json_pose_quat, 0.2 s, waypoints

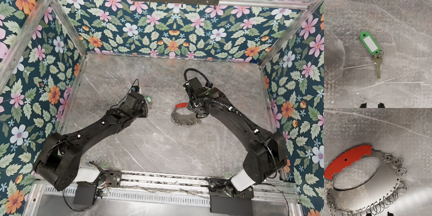R 344 -137 134, 32 -10 -94, -38 -92 -3, 12. L 345 136 95, 58 -21 -78, -3 -97 24, 11. Camera -2 16 884, 41 2 -91, 7 -100 0
{"right": {"position": [0.344, -0.137, 0.134], "rotation": [0.018, 0.967, -0.193, 0.168], "gripper": 0.012}, "left": {"position": [0.345, 0.136, 0.095], "rotation": [0.120, 0.944, 0.024, 0.306], "gripper": 0.011}}

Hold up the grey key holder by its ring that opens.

{"right": {"position": [0.341, -0.142, 0.132], "rotation": [0.029, 0.967, -0.189, 0.168], "gripper": 0.011}, "left": {"position": [0.348, 0.137, 0.097], "rotation": [0.121, 0.942, 0.031, 0.312]}}
